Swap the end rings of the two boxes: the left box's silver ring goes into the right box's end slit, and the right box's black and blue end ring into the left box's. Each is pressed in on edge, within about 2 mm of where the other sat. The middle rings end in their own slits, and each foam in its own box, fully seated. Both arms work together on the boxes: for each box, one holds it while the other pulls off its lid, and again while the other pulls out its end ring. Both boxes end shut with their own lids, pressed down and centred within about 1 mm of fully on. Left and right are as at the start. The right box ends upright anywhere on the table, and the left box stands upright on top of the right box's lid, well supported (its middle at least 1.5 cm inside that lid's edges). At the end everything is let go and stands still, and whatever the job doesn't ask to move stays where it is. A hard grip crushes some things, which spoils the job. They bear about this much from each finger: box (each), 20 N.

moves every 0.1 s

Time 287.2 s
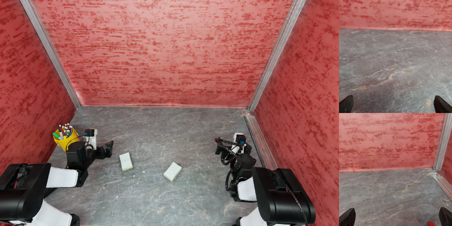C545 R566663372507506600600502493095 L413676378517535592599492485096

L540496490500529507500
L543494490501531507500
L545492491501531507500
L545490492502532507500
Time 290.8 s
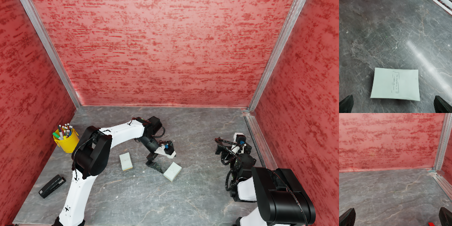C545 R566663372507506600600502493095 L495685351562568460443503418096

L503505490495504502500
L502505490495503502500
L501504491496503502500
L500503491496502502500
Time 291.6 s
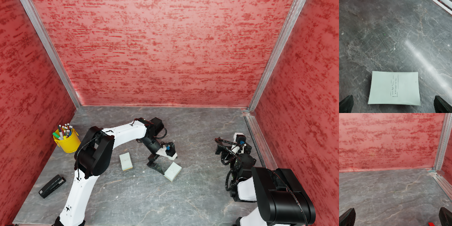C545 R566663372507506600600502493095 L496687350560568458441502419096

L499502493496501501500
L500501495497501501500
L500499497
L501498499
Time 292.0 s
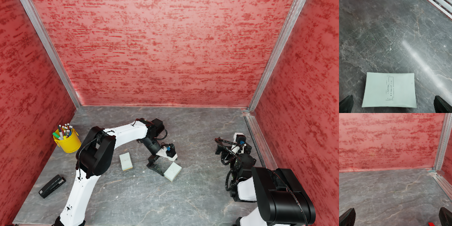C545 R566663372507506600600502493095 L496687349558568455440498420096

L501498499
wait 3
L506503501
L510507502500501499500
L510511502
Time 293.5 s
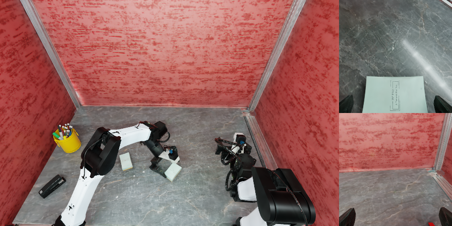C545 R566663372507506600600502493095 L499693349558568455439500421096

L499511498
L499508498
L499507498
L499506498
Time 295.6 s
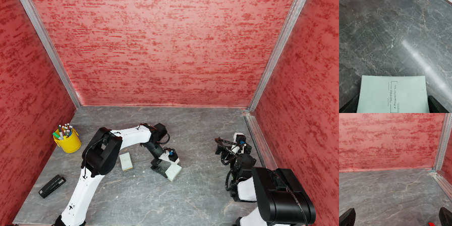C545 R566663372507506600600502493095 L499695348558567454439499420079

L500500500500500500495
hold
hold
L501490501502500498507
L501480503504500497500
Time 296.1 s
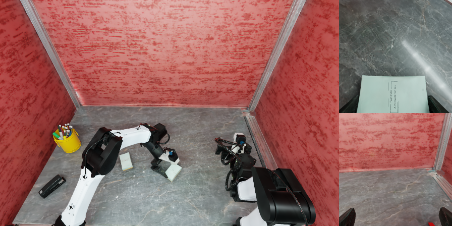C545 R566663372507506600600502493095 L499695348558567454439499420079

L502466505507499495500
L503452507511499493500
L505438510514498491500
L506443511513498491500
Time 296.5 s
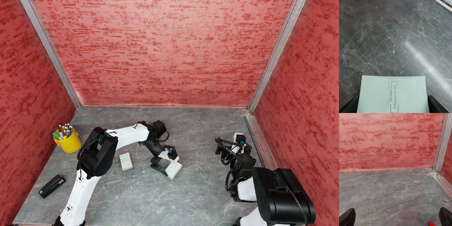C545 R566663372507506600600502493095 L499687349561567458440505420079

L504452515510491493500
L502463517506483495500
L500471520503477497500
L500470526503473497500
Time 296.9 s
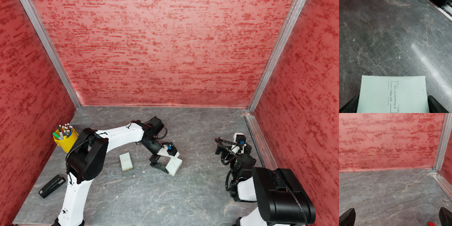C545 R566663372507506600600502493095 L499682349567566466451505413079

L501469533505471497500
L500470536506469497500
L500471536506469498500
L500471537506468498500
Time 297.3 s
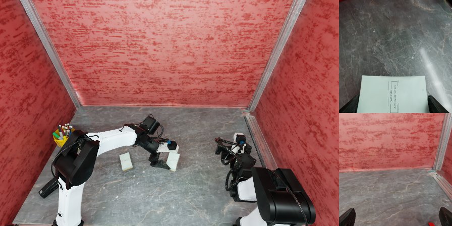C545 R566663372507506600600502493095 L498679354573567483475502403079

L500470539506468498500
L499469539507467498500
L499468538507467497500
L499468538507467497500
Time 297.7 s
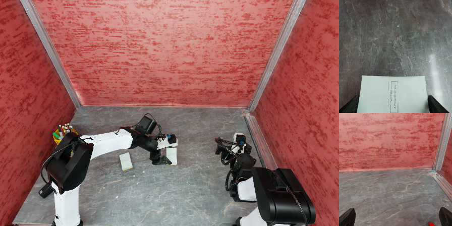C545 R566663372507506600600502493095 L496678361572569504507498400079

L499466538507467497500
L499465538508467497500
R493502501500497500495 L499465535508467497500
R485505501499493499495 L498464535508467497500
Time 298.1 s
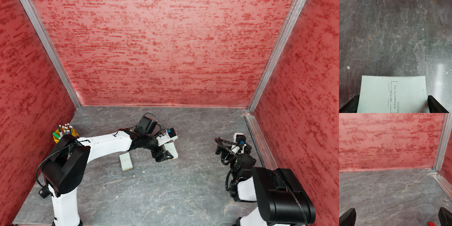C545 R566663372506507600600502494093 L496677367567571519531496405079

R472509502499487499494 L497463535508468497500
R459510503499481498494 L496463535508469497500
R461507503500482498494 L497462532509474496500
R459505503501480498494 L498458532511475495500
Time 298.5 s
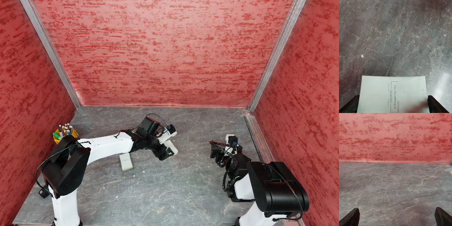C545 R556669373491512599600502508085 L494678370558575532553495415079

R457502504502479498494 L499455533511475495500
R460501505503481498494 L501453532512477495500
R458501505503480498494 L502455531512479495500
R456502505503479498494 L500463528511481496500
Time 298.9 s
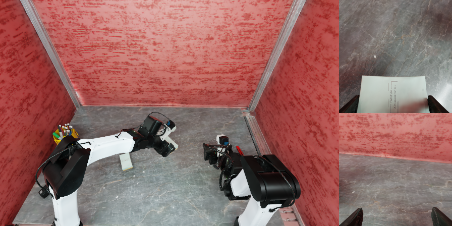C545 R545672374473514595596501527076 L494676374552574542566496425079

R460501504503481499494 L499469524510484496500
R458502503502479499494 L499476522510488497500
R456503502502478499494 L501481520510490497500
R460503502502480498494 L502483519510493497500
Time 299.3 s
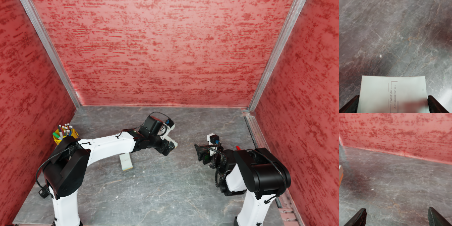C545 R533674375455514588589501545068 L493675376549574546572496431079

R457507500501480498495 L503486518510494497500
R456509497500480498500 L503489517510495497500
R459510497500481498500 L502490515510495497500
R464510494499484498500 L501490514509495498500
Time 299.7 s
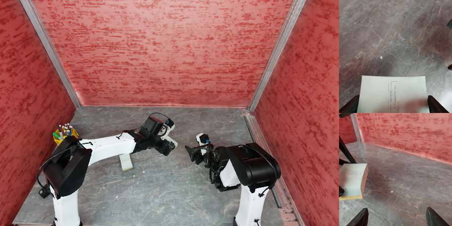C545 R521676376440514579579500561065 L493677376549574547573496431079

R470509492499487498500 L502488515509495498500
R473509491499488499500 L503486516509495498500
R479508494499491499500 L503485515509496498500
R483507495499493499500 L502484515509496498500
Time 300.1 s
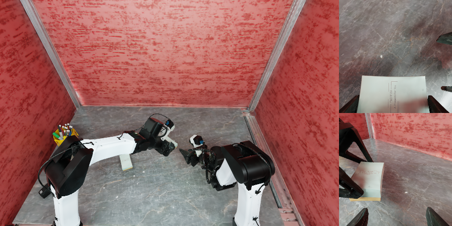C545 R514679374432516572573501569065 L493678377548574547573496432079

R485504496500494499500 L502483515509496498500
R485504496500494499500 L502483515509496498500
R487505496499495499500 L502483515509496498500
R488506496499495499500 L502484513509496498500
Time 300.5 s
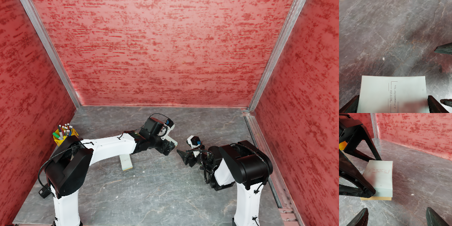C545 R510679372429516569570500572065 L493677378548572550574498433079

R488506496499496499500 L502486510507497498500
R490505497499496499500 L502490506505498498500
R491505498500497499500 L501493503
R493504499 L500495501
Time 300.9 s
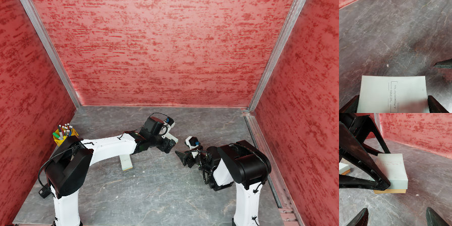C545 R508680372428516567568501573065 L494674380547569555576500434079

R494504499 L500497499
R495502499 L500498498
R496501500 L500498498
R496501500 L500498498
R496501500 L500498498
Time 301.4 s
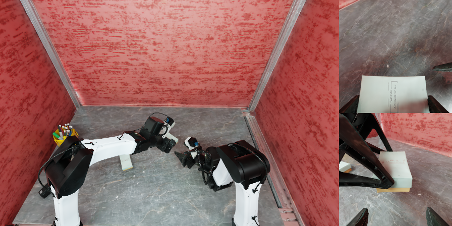C545 R507680371427517566567501574065 L494674381548569555576500435079

R497500501 L500498499
R499499502 L499498499
L499498499
L499498499
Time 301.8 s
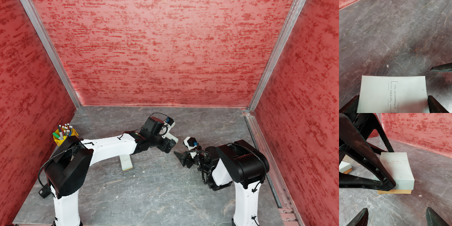C545 R507680371427517566567500574065 L494674380548568555576500435079

L499498499
hold
hold
hold
hold
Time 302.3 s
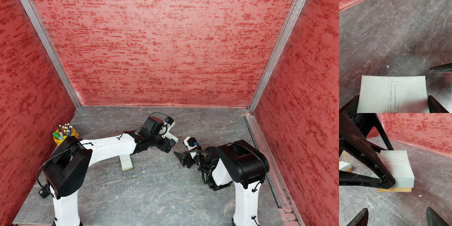C545 R507680371427517566567500574065 L494673380548568555576500435079

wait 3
R495501503500499501500
R490502506
R486502508501499501500
R484500507502499501500
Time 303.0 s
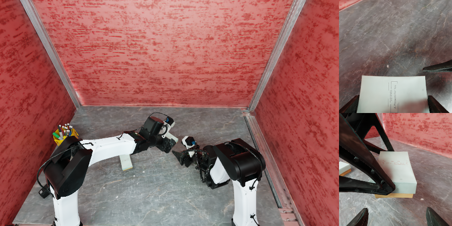C545 R504681373426516565566499575065 L494674380548568555576500435079

R486500506
R492499505
R494499504
R494499504
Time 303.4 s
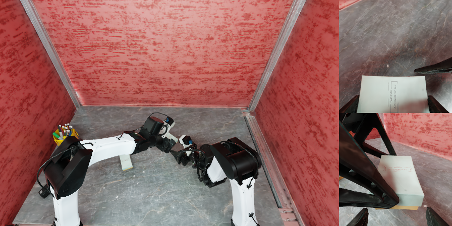C545 R501681375425515565565498576065 L494674380548568555576500435079

R493500504
R493501504
R494502504
R496503503
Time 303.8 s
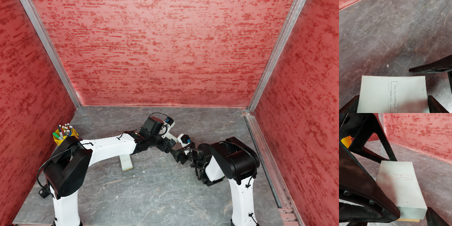C545 R499680377425513565565497576065 L494674380548568555576500435079

R496504502
R498505501497500500500
R498506500497500500500
R499506499496500500500
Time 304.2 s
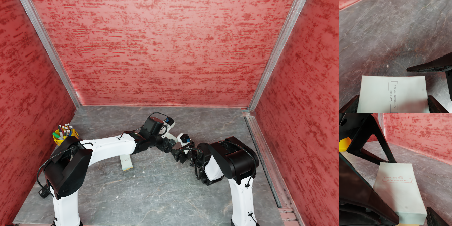C545 R499680377425513565565497576065 L494674380548568555576500435079

R499505499497500500500
R499504499497500500500
R499503499
R499503499
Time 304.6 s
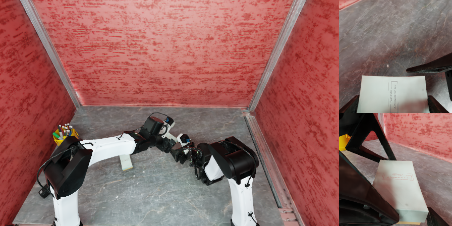C545 R499681377425514565565498576065 L494674380548568555576500435079

hold
hold
hold
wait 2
R500499500500500500495
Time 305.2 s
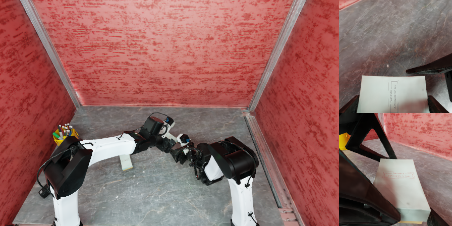C545 R499681377425515565565499576064 L494674380548568555576500435079

R500499500500500500495
R500499500500500500494
R500499500500500501494
R500499500501500501494
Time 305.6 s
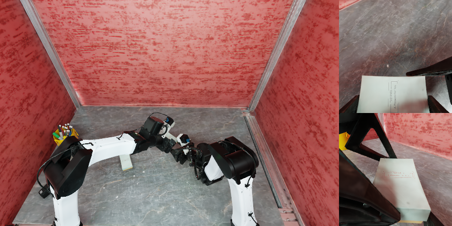C545 R499682377425515565565499576056 L494674380548568555576500435079

R500498500501500500494
R500499500501500500494
R500499500501500500494
R500499500501500500494
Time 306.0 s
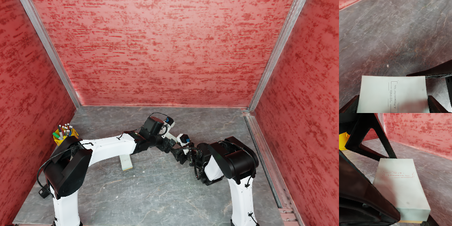C545 R499682377425515565565500576048 L494674380548568555576500435079

R500499500501500500494
R500499500501500500495
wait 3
R500499500501500500507 L501497500
L500493500501500499500
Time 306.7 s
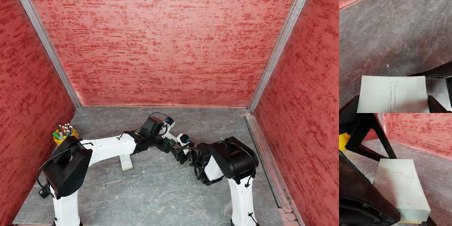C545 R499681377425515565565499576045 L494674380548568555576500435079

L500489500
L500486500502500498500
L500485500502501498500
L501484500503500498500
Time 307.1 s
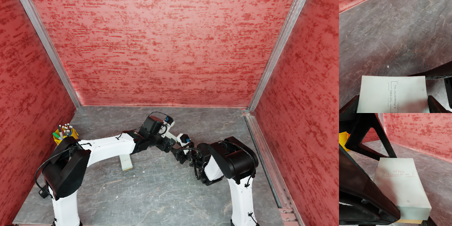C545 R498681377425513565565499576045 L494672380548567556576500435079

R500503500 L501484500503500498500
R500503500 L501488500
R500503500 L500491501
R500502500 L501493500
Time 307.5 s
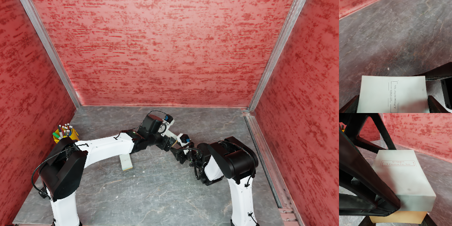C545 R499681377425513565566499576045 L494669380549566557576500435079

R500502500 L501494500
R500502500 L501494500
L501494500
L501494500
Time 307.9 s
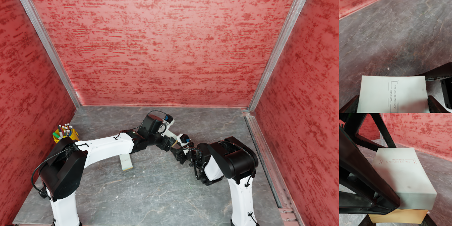C545 R499681377425514565566499576045 L494669380549566557576500435079

L501494501
L501495501
L501496501
L501496501
